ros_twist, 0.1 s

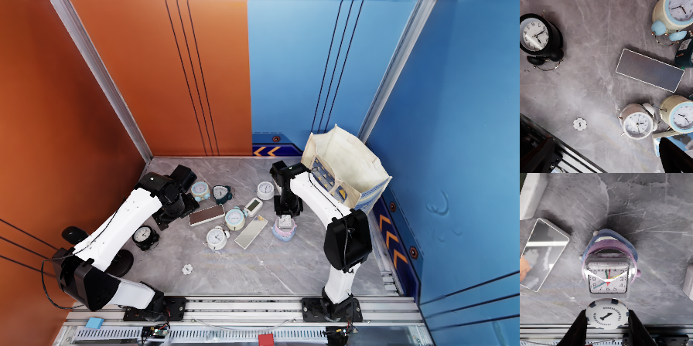R 296 -159 153, -2 0 -100, 0 -100 0, 38. L 259 231 211, 20 17 -97, 64 -77 0, 94. Camera -120 -59 901, 65 0 -76, 0 -100 0

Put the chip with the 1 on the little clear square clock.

right_twist: {linear: {x: -0.006, y: 0.000, z: -0.054}, angular: {x: -0.01, y: 0.03, z: -0.01}}
right_gripper: {position: 0.000}
left_twist: {linear: {x: 0.000, y: 0.000, z: 0.000}, angular: {x: 0.00, y: 0.00, z: 0.00}}
left_gripper: {position: 0.094}
